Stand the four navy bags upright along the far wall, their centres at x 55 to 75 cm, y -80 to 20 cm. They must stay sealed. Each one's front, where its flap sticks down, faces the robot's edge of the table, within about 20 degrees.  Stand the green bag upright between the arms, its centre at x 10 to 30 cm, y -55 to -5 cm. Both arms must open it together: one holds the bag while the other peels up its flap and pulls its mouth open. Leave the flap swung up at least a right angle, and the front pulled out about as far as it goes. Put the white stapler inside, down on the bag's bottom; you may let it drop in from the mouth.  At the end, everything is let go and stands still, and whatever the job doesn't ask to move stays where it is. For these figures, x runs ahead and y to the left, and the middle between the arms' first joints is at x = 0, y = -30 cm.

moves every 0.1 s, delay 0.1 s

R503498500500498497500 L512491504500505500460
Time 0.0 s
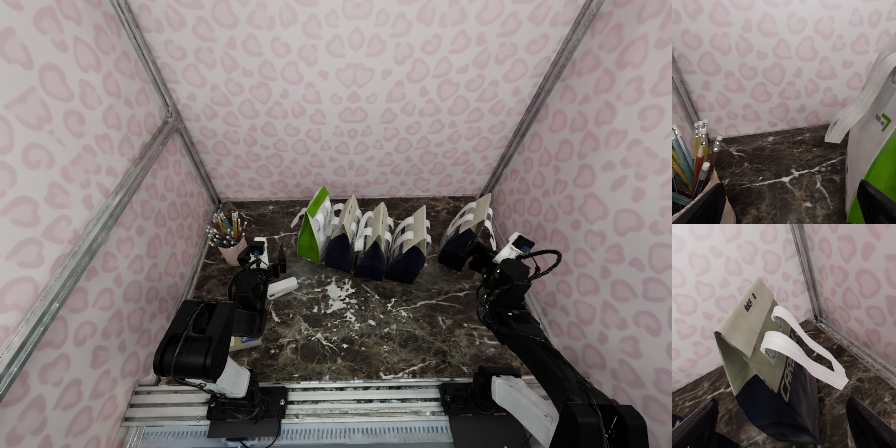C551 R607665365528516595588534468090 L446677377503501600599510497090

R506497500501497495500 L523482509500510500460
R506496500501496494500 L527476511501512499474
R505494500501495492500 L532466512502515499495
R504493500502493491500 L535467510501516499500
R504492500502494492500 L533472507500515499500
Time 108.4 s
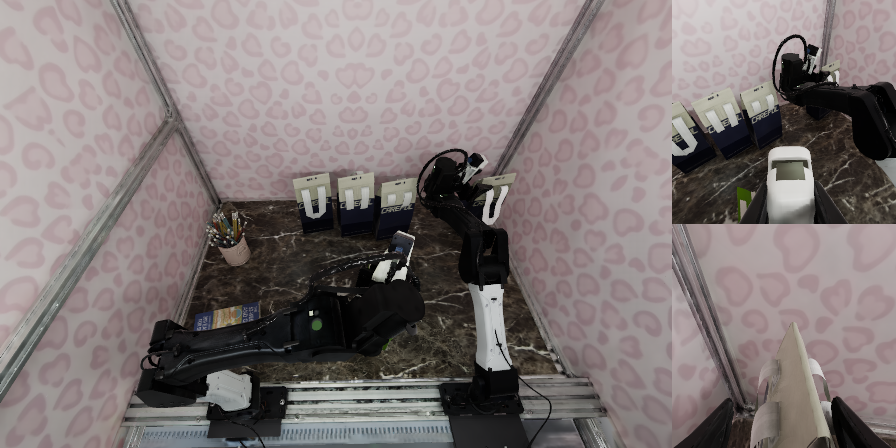C551 R623658425598502519519508402068 L530620325543528586589502454030

R488467494501492500500 L500526499
R485457492503491501500 L501523500500498497490
R485452487505490501500 L500519500500497494490
R488452483506490501500 L500515500501497493490
R492460480505492501500 L500505500501497492490
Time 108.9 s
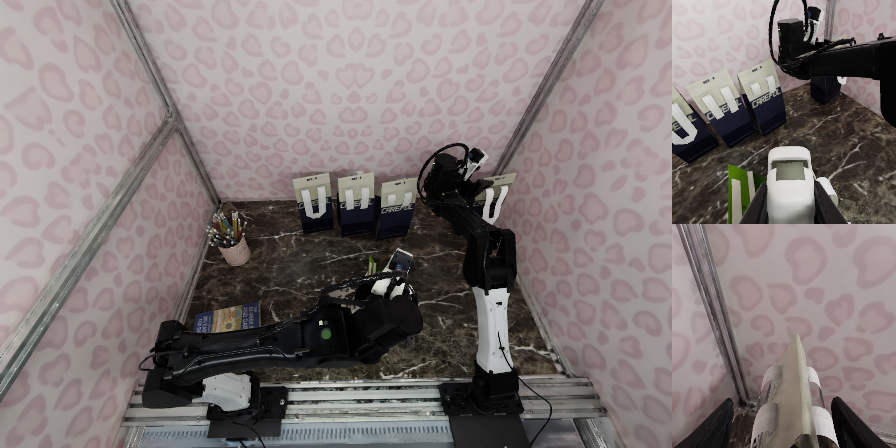C551 R619651422596503528527505404068 L530634325541532585589508454030

R495468481504493501500 L500495500501497492490
R496474484504494501500 L499488501501497492490
R495478487504495501500 L498487501501497493490
R495479489504495501500 L497488501501497494490
R495480490504496501500 L497489501501497494490
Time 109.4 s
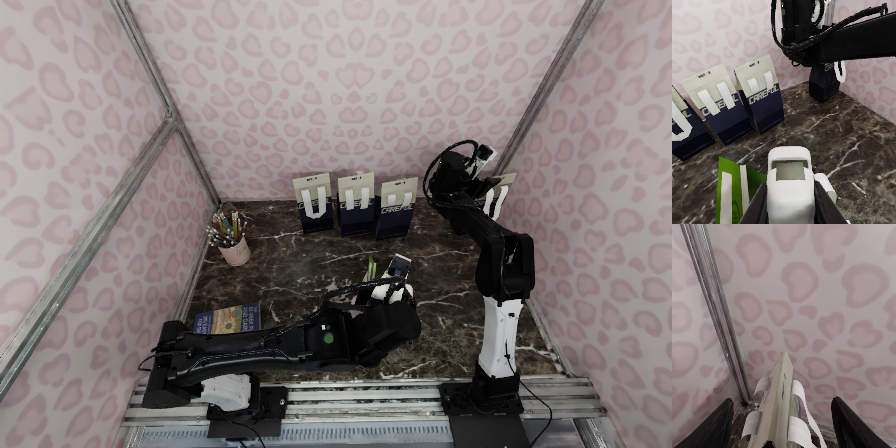C551 R618643416594503534534505406068 L531636324542532585589506454030

R496480490504496501500 L498490501501497495490
R496479490505497501500 L499492501501498496490
R497479489505497501500 L500495501
R496480489505497501500 L500497500
R497482491505498501500 L500498500
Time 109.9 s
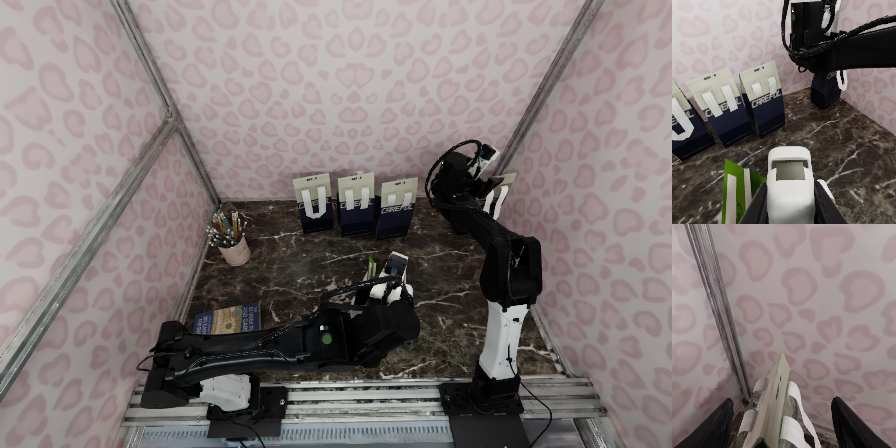C551 R618641413593503537537504407068 L530634325541529587590502457030

R497483494505498501500
R497485496505499501500
R497487496505499501500
R497487496505499501500
R497486496505499501500
R498487496504499501500
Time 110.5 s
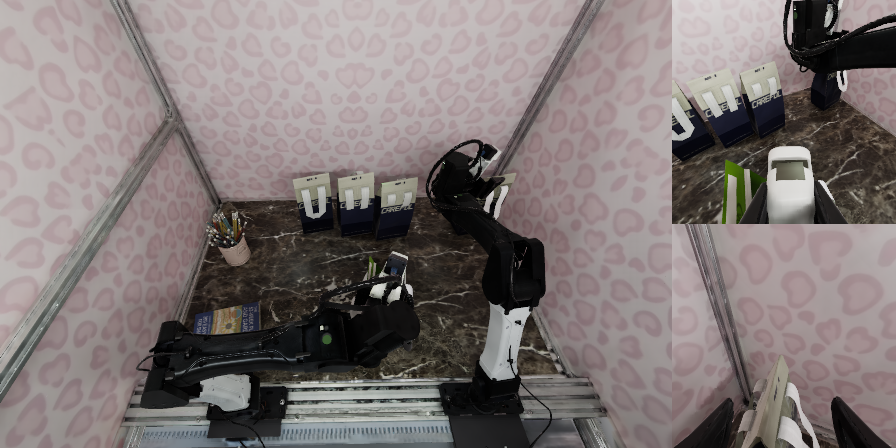C551 R618639412592503538538505408068 L530634325541529587590502457030

R499490497503499501500
R500494498
hold
R500502501
R500502502
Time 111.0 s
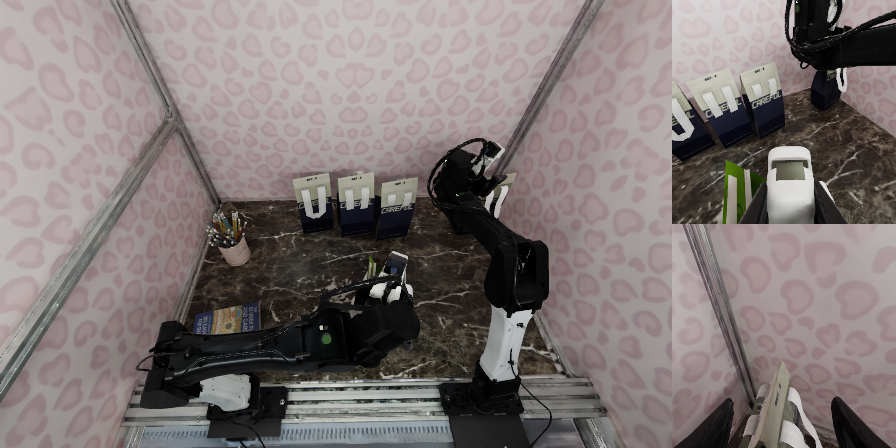C551 R617636411592503539539509408068 L530634325541529587590502457030

R500502501
hold
hold
hold
L500500500500500500521
L500500500500500500521
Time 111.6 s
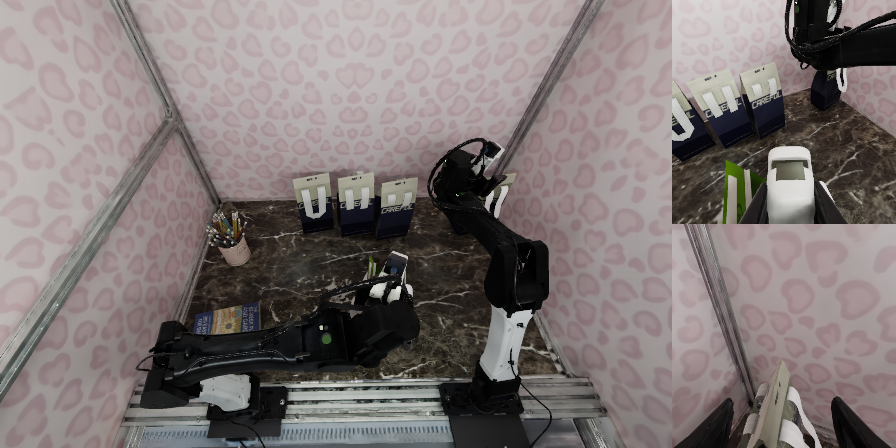C551 R617636411592503539539509408068 L530634325541529587590502457030

L500500500500500500520
L500503500
L501505500
L501506500
L501506500
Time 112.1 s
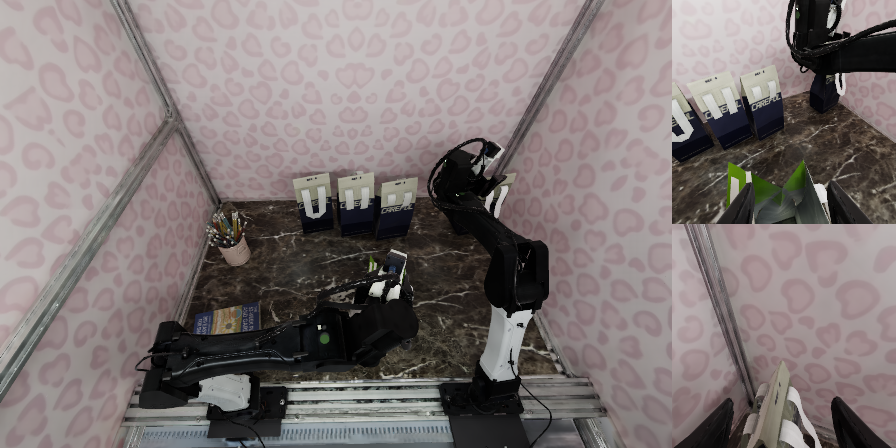C551 R617636411592503539539509408068 L530632325541528587590500457050

L501505500
L501505500
L499498500496504504500
L497490500492509506500
L495483500489514508500
L492484500487516509500
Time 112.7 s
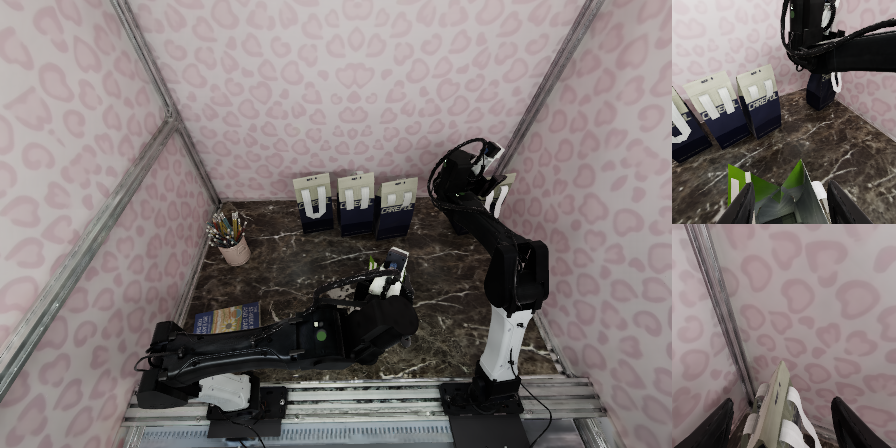C551 R617636411592503539539509408068 L530629324545531584588500453050

L488495497486520513500
L486503494485523515500
L483506491485525517500
L483505489486525516500
L488506487489521512500
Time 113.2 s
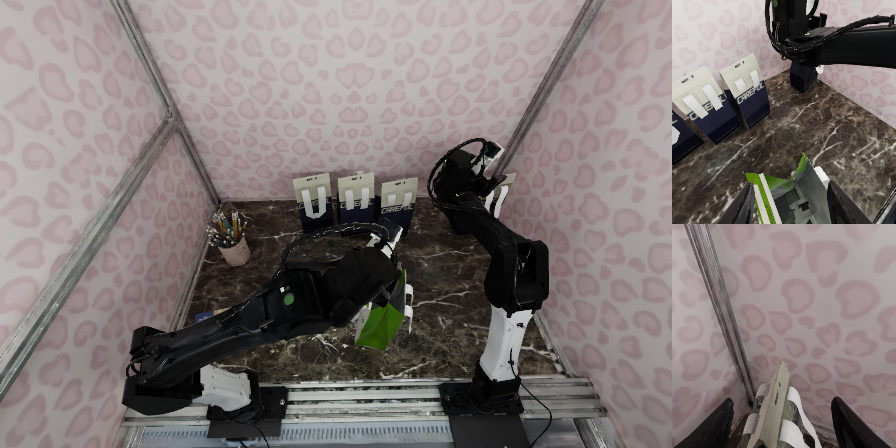C551 R617636411592503539539509408068 L525622327555547569578500438050

L490509486490520511500
L492511488491518511500
L491506491492516510500
L495505492493513508500
L496508492493513509500
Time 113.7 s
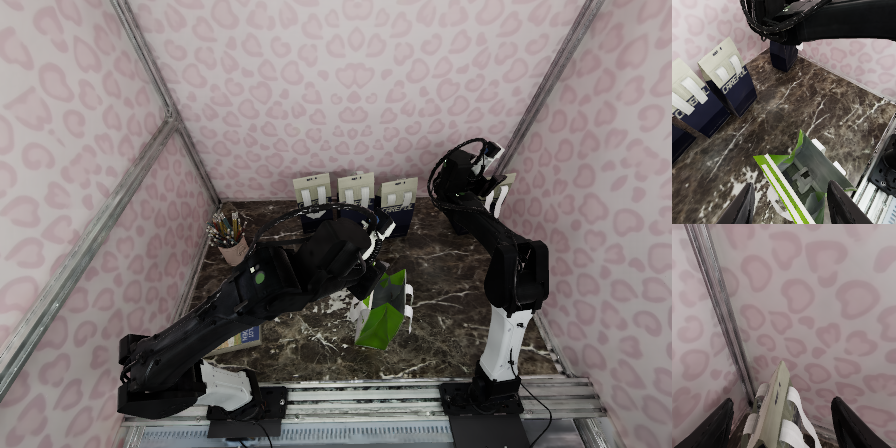C551 R617636411592503539539509408068 L519620325561558554566500425050

L496510493493513509500
L494507494493513509500
L495507494494511507500
L498507494495509505500
L500509494496506504500
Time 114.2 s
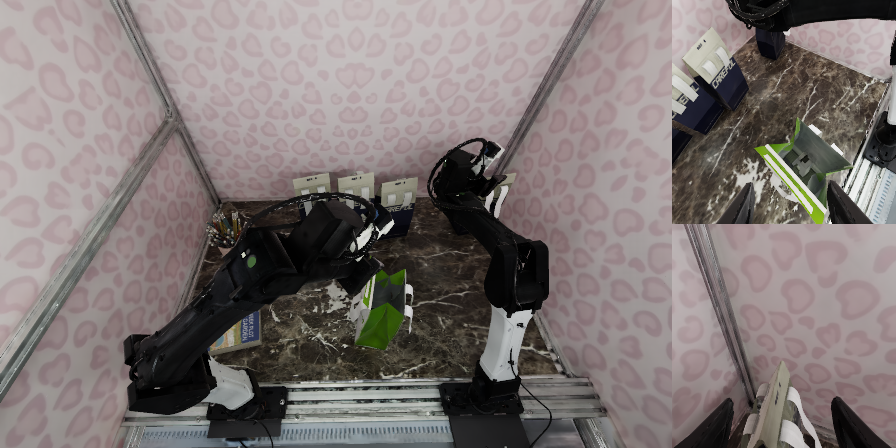C551 R617636411592503539539509408068 L517620325562565544558501418050

L501508496497504503500
L502505497498503502500
L502504498498503501500
L502503499
L501502500
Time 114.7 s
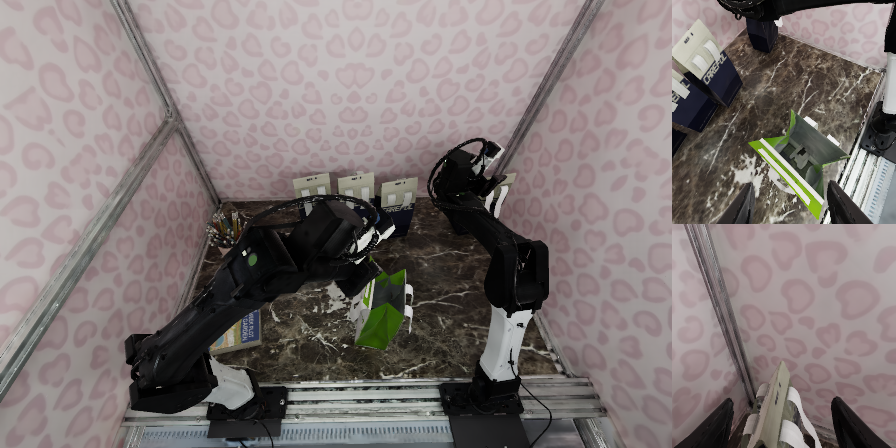C551 R617636411592503539539509408068 L517622323562568540554501416050

hold
hold
hold
hold
hold
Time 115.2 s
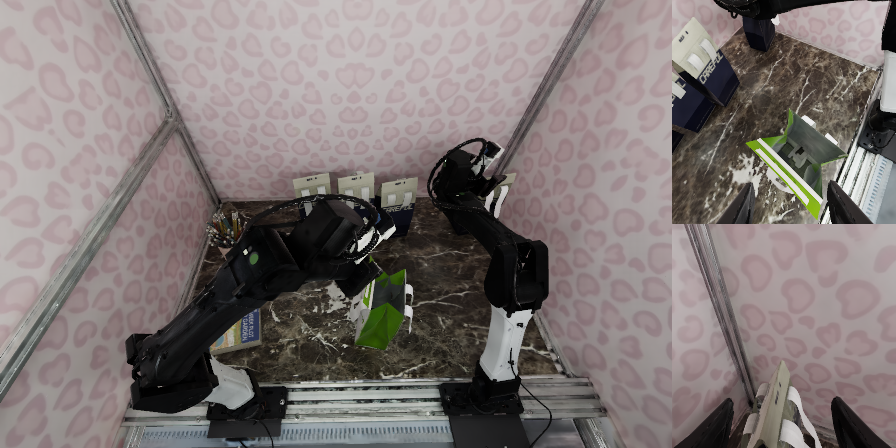C551 R617636411592503539539509408068 L517622323562568539553500415050

hold
hold
hold
hold
hold
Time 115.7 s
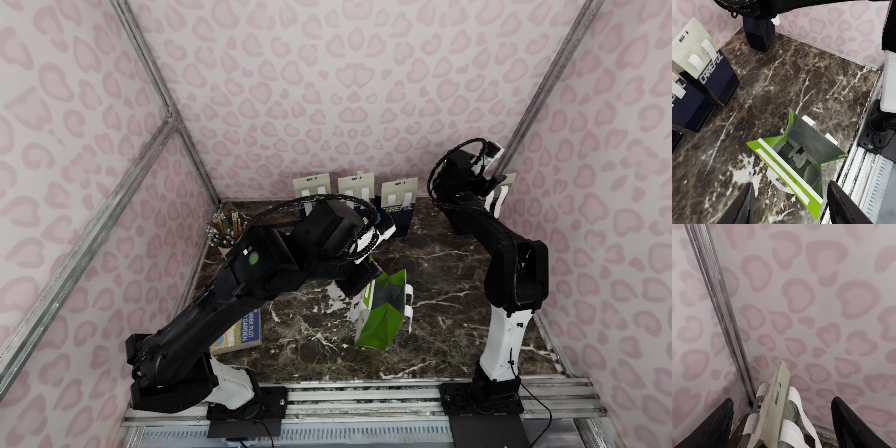C551 R617636411592503539539509408068 L517622323562568539553500415050

hold
hold
hold
hold
hold
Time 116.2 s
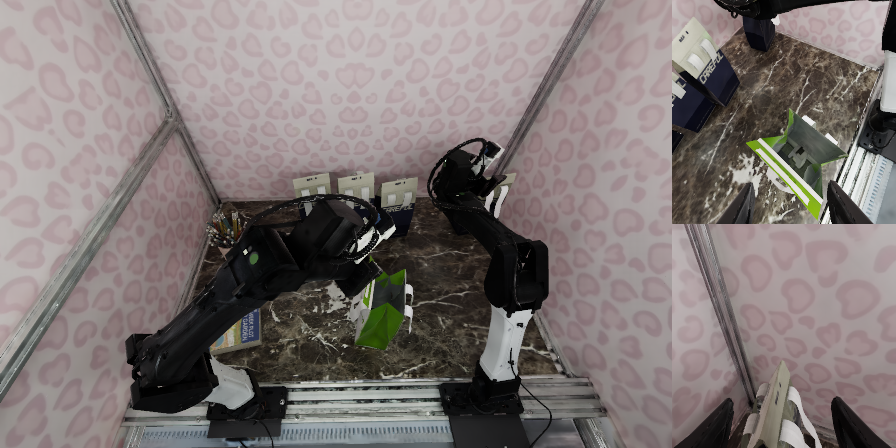C551 R617636411592503539539509408068 L517622323562568539553500415050

done
